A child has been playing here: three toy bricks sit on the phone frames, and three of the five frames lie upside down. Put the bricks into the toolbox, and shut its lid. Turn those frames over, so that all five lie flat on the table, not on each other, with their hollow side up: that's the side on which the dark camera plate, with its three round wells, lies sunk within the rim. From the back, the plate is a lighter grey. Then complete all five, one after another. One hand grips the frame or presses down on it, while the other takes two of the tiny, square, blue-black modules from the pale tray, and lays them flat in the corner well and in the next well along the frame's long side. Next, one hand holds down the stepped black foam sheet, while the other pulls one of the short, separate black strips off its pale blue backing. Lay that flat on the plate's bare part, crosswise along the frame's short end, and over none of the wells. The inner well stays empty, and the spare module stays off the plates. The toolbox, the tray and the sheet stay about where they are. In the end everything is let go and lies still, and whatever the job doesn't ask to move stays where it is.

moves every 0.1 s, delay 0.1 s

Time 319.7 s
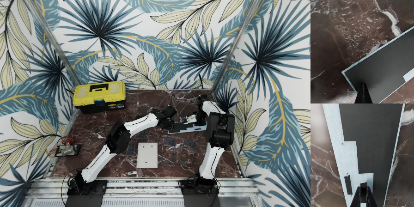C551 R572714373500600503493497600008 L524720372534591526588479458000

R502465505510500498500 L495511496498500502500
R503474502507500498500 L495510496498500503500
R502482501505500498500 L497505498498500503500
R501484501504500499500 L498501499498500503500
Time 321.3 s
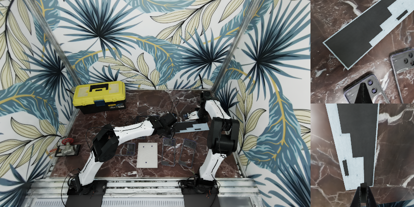C551 R572704375502599514493487599008 L525708350544586528576481438000

R477503489499502501500 L538470441527528481500
R453504478499503503500 L539467441527528480500
R434504467498505504500 L540467440527527479500
R426499465500507505500 L540468437526526479500
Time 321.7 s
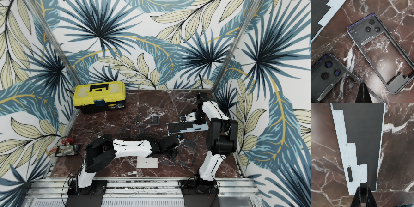C551 R565706371502599511492489599008 L531713325557578526552490415000

R430498468501510505500 L533465462520518481500
R432500468500512505500 L526461487514509483500
R432503467499513505500 L520458507509502485500
R432503467499514505500 L514462516506499487500
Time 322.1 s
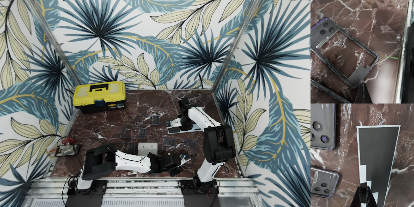C551 R540705361498600510493490599008 L537713308569569522532499405000

R441507469498514504500 L511466512504499490500
R448509472497514503500 L510468509504500491500
R471519480494513499500 L508472507503500492500
R488530486491511496500 L507479504502500494500
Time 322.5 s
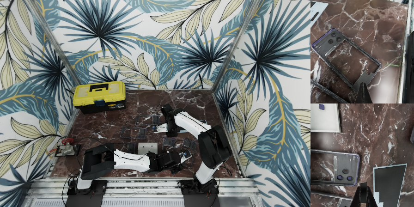C551 R519706351495600507499492600008 L538708311573564525533500405000

R500531492491508495500 L505489502501500497500
R502525495493506496500 L502498501
R501513497497504498500
R500507499499503499500
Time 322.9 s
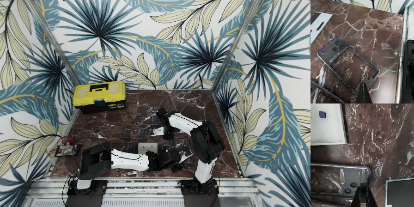C551 R518713348500600499504501600008 L539704311575560526533500405000

R500506499
R501506499
R501506500 L500503500
R501506500 L499504500
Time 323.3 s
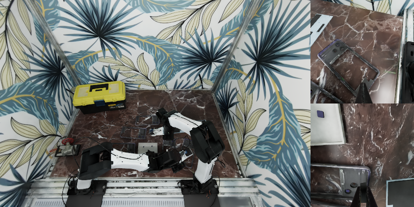C551 R518713348500600499505501600008 L540703311576560526533500405000

R500505499 L499504499
R500504498 L499504499
R501503498 L499505499
R501502498 L499504499
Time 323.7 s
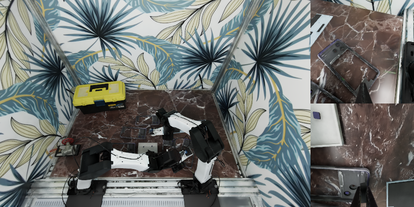C551 R518714349500600499507501600008 L540703311576560526533500405000

R501501498 L499504499
L499504499
L500503499
L500503500
L500503500
L500503500
L500503500
L500503500
L500502500
L500502500
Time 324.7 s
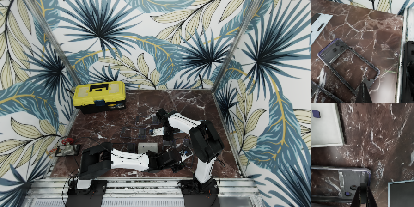C551 R518715348501600498507501600008 L540704311575560526533500405000

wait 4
R499501499
R497503497500499500500
R497504498
R497505499
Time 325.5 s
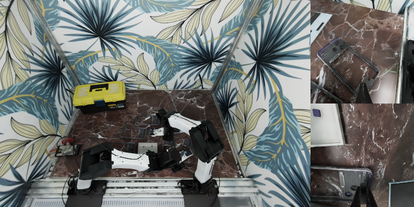C551 R518715348501600498507502600008 L540704311575561526533500405000

R496506501
R496507501
R496507501
R496506501
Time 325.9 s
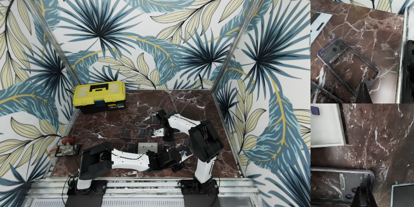C551 R518717347501600498507502600008 L540704311575561526533500405000

R496504501
R496503501
R496502501
R496502501
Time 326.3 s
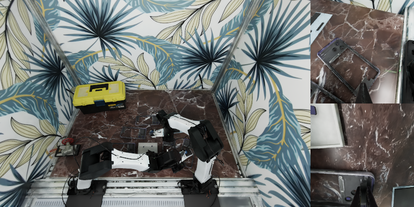C551 R518718347501600498507502600008 L540704311575561526533500405000

R496502501
R497502501
hold
hold
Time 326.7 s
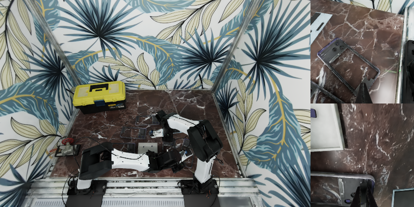C551 R517718347501600498506502600008 L540704311575561526533500405000

hold
hold
hold
R500499500500500500508
R500499500500500500508
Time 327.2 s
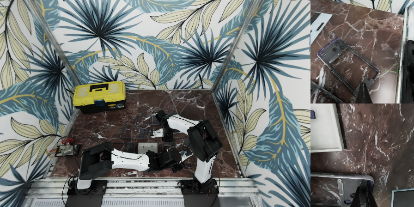C551 R517718348501600498506502600009 L540704311575561526533500405000

R500499500500500500506
hold
hold
hold
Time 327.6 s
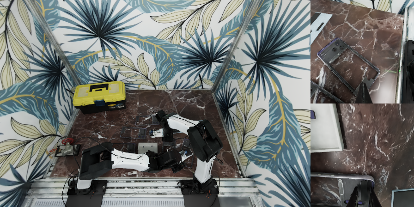C551 R517718348501600498506502600015 L540704311575561526533500405000

R498488502504500503500 L502495501501500493500
R497476505507500505500 L505489502502500487500
R495465507511500507500 L503501502502500491500
R493457509514500509500 L499515501500500497500
R490464504510510509500 L498525499499501502500
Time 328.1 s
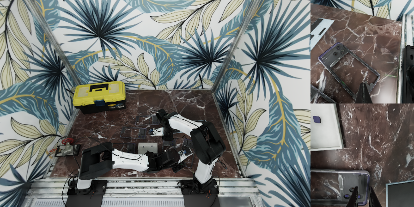C551 R516713349497600505506496600015 L541703312579555527533499406000

R487474500506521508500 L495534498499501505500
R482486494500536508500 L494528498499501505500
R478491492497546509500 L494519497499501503500
R476491493496554510500 L495510497
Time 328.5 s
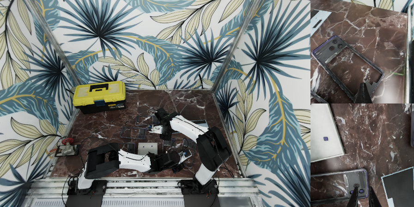C551 R512707348492599511526492596015 L541711313577558527533500406000

R475492494496558510500 L495509498500501501500
R474494494495560510500 L495511498
R474497493493561509500 L494513498499501503500
R475498493493562509505 L494514497499501503500
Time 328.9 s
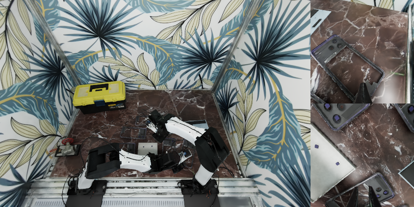C551 R504706345490599511570499571015 L541711313577558527533500406000

R475498493493562508505 L493514497499501503500
R476498494493562508500 L494512497
R477499495493562508500 L494510497
R481505495493554505500 L494509497
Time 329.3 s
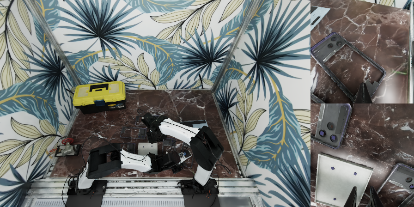C551 R497706342489599510595507529020 L541713313576559527533500406000

R484510494493545502500 L494508497
R491519495493530498500 L494508497
R497526496493519494500 L494508497
R501520499495510495500 L495508497
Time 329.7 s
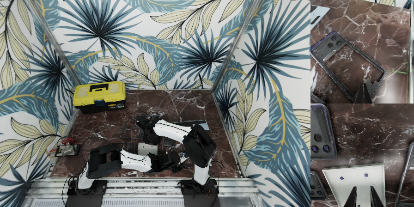C551 R492712339493600506598508482020 L541713313576559527533500406000

R500511501497505497500 L497505498
R499502502 L499502499
R499499503
R499501502500501499500
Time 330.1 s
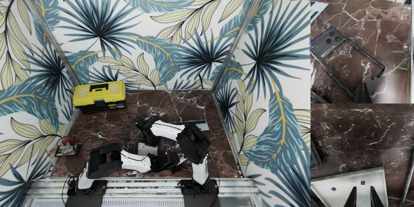C551 R493717338497600501597503476020 L540715312575561526533500406000

R500503502
R500505502499501499500
R501505501
R500503502
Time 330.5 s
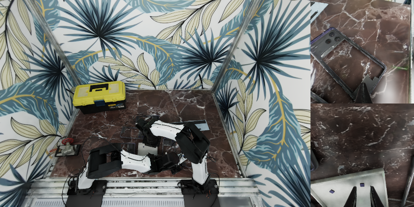C551 R493718338498600500597502476020 L540715312575560526533500405000

R500501502
R500501503
R500501502
R500501503
R500501502
R500501502
R500501502
R500501502
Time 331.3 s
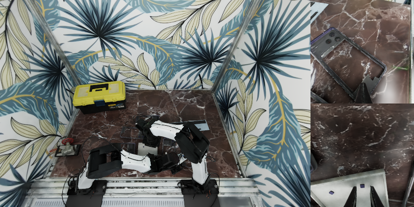C551 R493718338498600500597502476020 L540715312575560526533500405000

hold
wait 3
R501503499499500498500 L499504500500500501500
R502506499498500497500 L498508499500500503500
R503509498498500497500 L498511499
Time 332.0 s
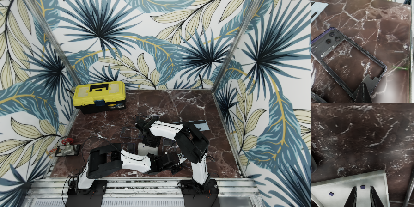C551 R493719338499600500597501475020 L540715312575560526533500405000

R503508499498500497500 L497512499
R503509498498500497500 L497512498
R503509498498500497500 L496511498
R503509498498500497500 L498506499
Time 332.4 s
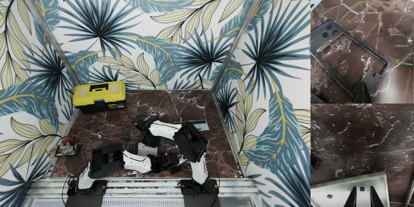C551 R493720338500600499597500475020 L539719312574562526532500405000

R503509498498500497500 L498506499
R503509498498500497487 L498506499
R503509498499500498487 L497507498
R506509497499500497494 L497507498
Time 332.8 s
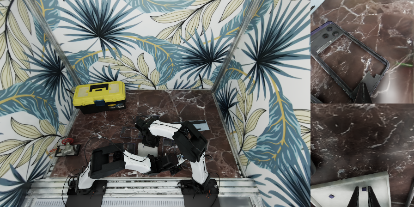C551 R492720338499600499597501475010 L539719312575561526532500405000

R508509496498500496500 L497507498
R508509496498500496500 L497507498
R508509496498500496500 L497506498
R505497497501500499500 L497506499
R503485499504500502500 L497506499
R501473502507500505500 L497506498
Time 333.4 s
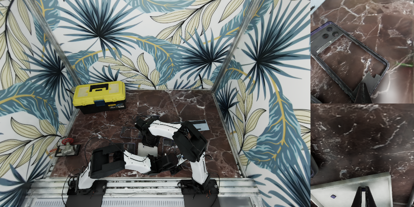C551 R492720338498600499597501475006 L539719312575560526532500405000

R499461505509500508500 L497506499
R500454509511500510500 L497506499
R505453510512500510500 L497505499
R534468509509501505500 L497506499
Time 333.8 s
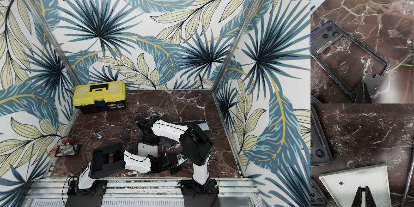C551 R492712339492600505596509475006 L539719312575560526532500405000

R561482508507502501500 L497506499
R581491510506503498500 L497505499
R583492511506501497500 L497505499
R579491512507499497500 L497505500
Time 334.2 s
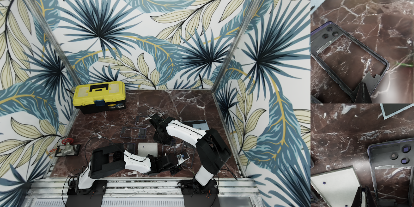C551 R511708340492599508594511468006 L539719312575560526532500405000

R578492511507497497500 L497505500
R580494509506496496500 L497505499
R580494509506495495500 L497505499
R575496508505495495500 L497505499
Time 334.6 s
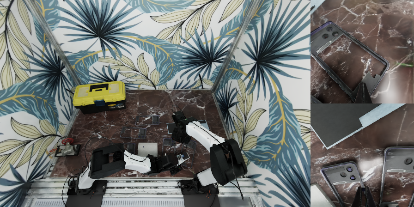C551 R538708342495599511592509462006 L539719312575560526532500405000

R571498506503494495500 L497505500
R548509500497492497500 L497505499
R527518496492491499500 L497505499
R508520495490490500500 L497505499
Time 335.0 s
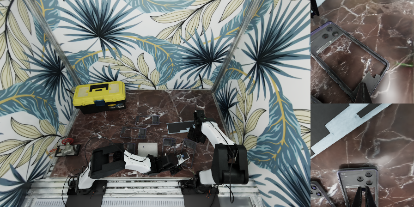C551 R560710343499600509591504458006 L539719312575560526532500405000

R501515496493492500500 L497505500
R499503500499495500500 L497505500
R500497503502497500500 L497505499
R500496503502497500500 L497505499
